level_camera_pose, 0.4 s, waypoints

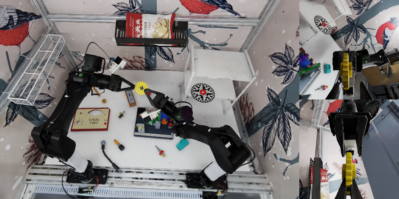R -12 588 421, -77 -44 45, 17 -83 -52, 8. L -78 564 429, 98 20 -7, 14 -84 -52, 29. Camera 932, 0 84 54, 100 0 0
R497647355423456545517417448008 L481641357598520493514416448029

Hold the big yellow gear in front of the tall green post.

R497647355423455545517417447000 L484642359597523496517417447028
